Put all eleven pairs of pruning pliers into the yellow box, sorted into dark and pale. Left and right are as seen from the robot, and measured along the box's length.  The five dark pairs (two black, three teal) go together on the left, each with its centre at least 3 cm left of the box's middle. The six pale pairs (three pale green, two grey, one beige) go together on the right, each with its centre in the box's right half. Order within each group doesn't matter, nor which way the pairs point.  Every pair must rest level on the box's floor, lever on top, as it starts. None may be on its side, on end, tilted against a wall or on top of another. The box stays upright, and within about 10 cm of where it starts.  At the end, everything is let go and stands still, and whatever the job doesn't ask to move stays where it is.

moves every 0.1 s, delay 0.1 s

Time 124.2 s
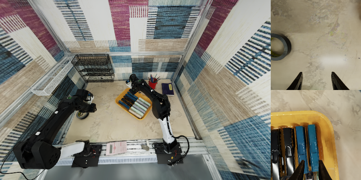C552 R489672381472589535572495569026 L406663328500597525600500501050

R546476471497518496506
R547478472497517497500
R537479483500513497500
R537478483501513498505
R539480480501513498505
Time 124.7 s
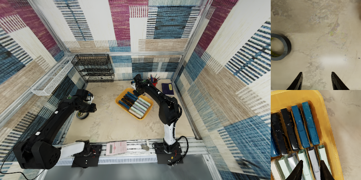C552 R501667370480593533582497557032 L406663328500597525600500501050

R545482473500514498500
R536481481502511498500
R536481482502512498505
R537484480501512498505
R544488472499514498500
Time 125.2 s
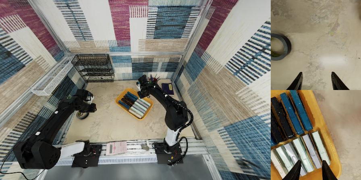C552 R511664362485594532589498546039 L406663328500597525600500501050

R536487479501511498500
R536486479501511498509
R537488478501512498509
R543492471499513498505
R535492477500510498500
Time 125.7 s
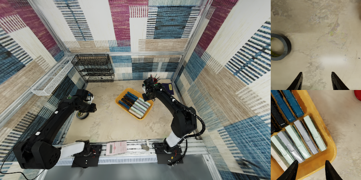C552 R523663353489595530594500534049 L406663328500597525600500501050

R535492478501510498500
R536494476500511498500
R542497470499512498500
R533494477500510498500
R532494477500509498500
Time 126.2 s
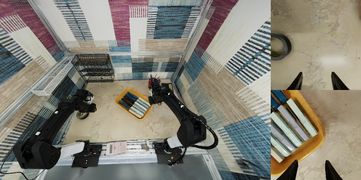C552 R535663345493596527598501521049 L406663328500597525600500501050

R530496477500509499500
R532500474499509499500
R531498476499509499500
R521497482500506499500
R517498484500504499500
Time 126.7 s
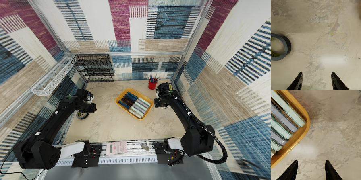C552 R546663338497596526600501510049 L406663328500597525600500501050

R515499485500504499500
R515499485500504499500
R513497486500503499500
R512497487
R512498487500502499500
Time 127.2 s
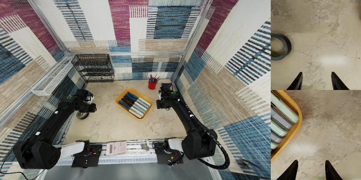C552 R550663335498597525600501505049 L406663328500597525600500501050

R512499486500502499500
R511498487
R508497489
R506497491
R505498492
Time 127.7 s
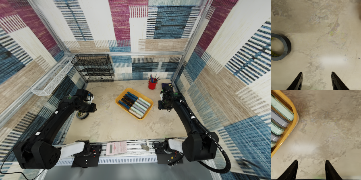C552 R552663333499597524600501502049 L406663328500597525600500501050

R505498492
R505497493
R505497493
R504497494
R502499496
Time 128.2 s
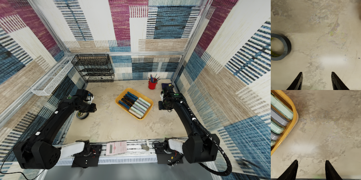C552 R553663331499597525600501502049 L406663328500597525600500501050

R502500498
hold
hold
hold
hold
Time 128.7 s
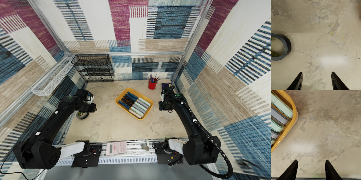C552 R553663330499597525600501503049 L406663328500597525600500501050

hold
hold
hold
hold
hold
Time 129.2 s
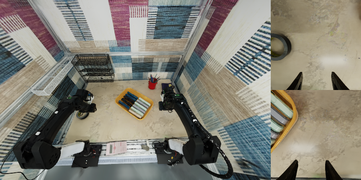C552 R553663330499597525600501503049 L406663328500597525600500501050

hold
hold
hold
hold
hold
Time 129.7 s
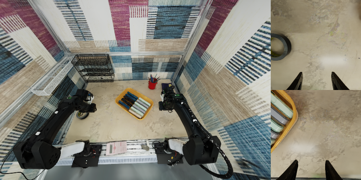C552 R553663330499597525600501503049 L406663328500597525600500501050

done
